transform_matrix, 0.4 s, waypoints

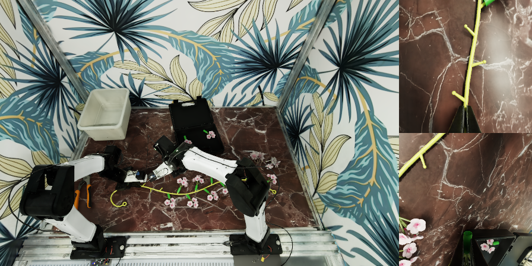R 301 35 98, 32 24 -92, 75 53 40, 9. L 248 194 15, -6 -56 -83, -99 11 0, 5. Camera -99 -74 880, 60 -2 -80, -2 -100 1
right matrix: -0.578 0.751 0.321 0.301 0.816 0.526 0.239 0.035 0.010 0.400 -0.917 0.098; gripper: 0.009
left matrix: -0.092 -0.994 -0.060 0.248 -0.824 0.109 -0.556 0.194 0.559 -0.002 -0.829 0.015; gripper: 0.005

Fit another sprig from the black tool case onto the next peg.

right matrix: -0.718 0.604 0.345 0.266 0.693 0.666 0.277 0.048 -0.063 0.438 -0.897 0.074; gripper: 0.003
left matrix: -0.077 -0.994 -0.082 0.242 -0.848 0.109 -0.518 0.200 0.524 0.030 -0.851 0.005; gripper: 0.000
